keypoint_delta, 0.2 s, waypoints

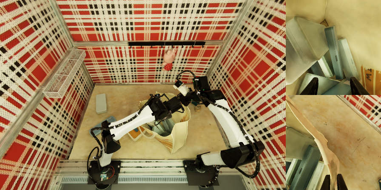R 222 593 464, -47 72 51, 67 -8 74, 9. L 113 635 366, 15 87 47, 97 -23 11, 45. Camera 886, 0 77 63, 100 1 0

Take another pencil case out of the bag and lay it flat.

R500500500507499507495500493 L518542506480512492489504485
